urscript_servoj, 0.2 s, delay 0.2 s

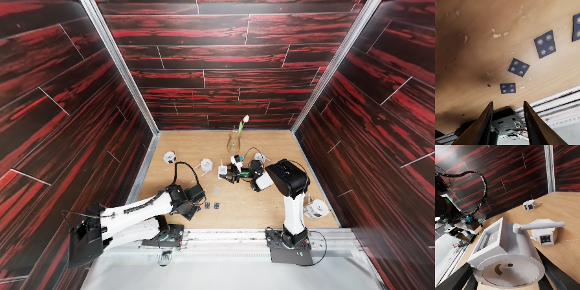R joints 27 122 41 82 -63 24, 293 15 111, 0 100 -1, 92 0 -40, 72. L joints -54 63 35 -61 -2 -26, 92 189 55, 3 2 -100, -47 -88 -3, 48. Camera -58 26 795, 63 4 -78, 5 -100 -1
servoj([0.4678, 2.1362, 0.7155, 1.4310, -1.0970, 0.4203]) # right
rq_move(60) # right
servoj([-0.9369, 1.1075, 0.6027, -1.0566, -0.0380, -0.4529]) # left
rq_move(124) # left

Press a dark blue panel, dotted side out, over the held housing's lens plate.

rq_move(171) # right
servoj([-0.9420, 1.1254, 0.5173, -0.9570, -0.0087, -0.4261]) # left
rq_move(122) # left
